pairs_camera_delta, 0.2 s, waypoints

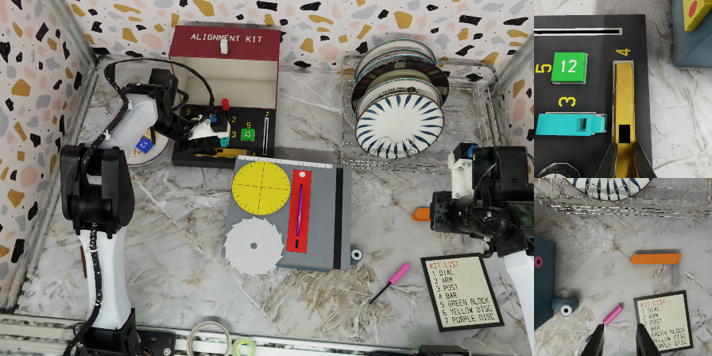R 325 59 713, 2 2 100, 100 8 -2, 27. L -136 -72 954, 62 36 70, -5 90 -43, 14. Camera 887, 1 -43 -90

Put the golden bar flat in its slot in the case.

R: position x=+0 y=+0 z=+0 rotation rx=+0.0 ry=-0.1 rz=+0.0 grip=+1 | L: position x=+6 y=-4 z=-5 rotation rx=+0.4 ry=+1.3 rz=-0.1 grip=-14
